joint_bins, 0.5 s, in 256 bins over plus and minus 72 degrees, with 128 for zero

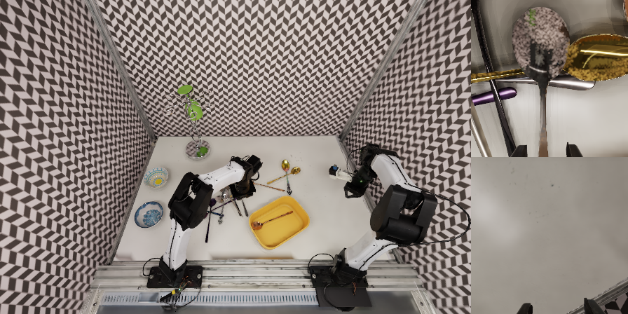R joints -20 98 79 -70 0 -70, 293 -409 116, 0 -1 -100, 77 -64 0, 35. L joints -40 119 91 -59 1 -57, 311 43 49, 3 -5 -100, 29 -95 6, 25. Camera -120 73 871, 63 0 -78, 0 -100 -1

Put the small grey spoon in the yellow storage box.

128 128 128 128 128 128 94 128 132 124 135 128 128 67
